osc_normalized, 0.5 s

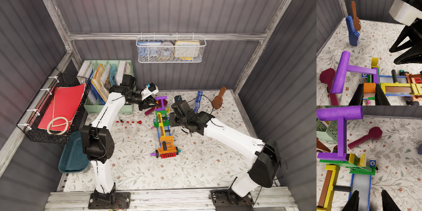R 358 -32 214, 66 24 -71, 21 -97 -13, 32. L 419 71 258, 11 -86 -50, -99 -14 2, 15. Camera -107 67 894, 63 -1 -78, -2 -100 0

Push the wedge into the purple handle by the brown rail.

[0.000, 0.000, 0.000, 0.000, 0.000, 0.000, 0.28, 0.001, 0.001, 0.003, -0.001, 0.000, -0.002, 1.00]
